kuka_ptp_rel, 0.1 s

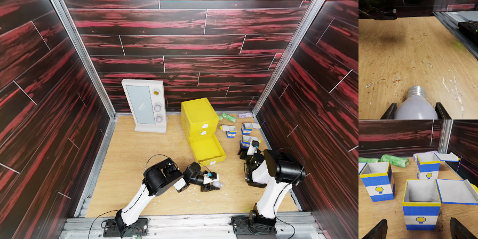R joints -12 114 21 82 0 0, 403 -386 73, 96 -20 -21, -21 -98 0, 68. L joints -56 133 55 56 40 15, 192 -165 18, -13 -95 -28, -99 13 0, 42. Camera -76 60 882, 66 -2 -75, -2 -100 1

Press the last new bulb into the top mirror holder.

R: PTP_REL {A1 -0.40, A2 -2.67, A3 -1.22, A4 -1.84, A5 -1.23, A6 0.18}
R: GRIP(67.6)
L: PTP_REL {A1 -0.09, A2 -1.71, A3 -0.55, A4 -0.90, A5 -0.62, A6 -0.12}
L: GRIP(34.1)
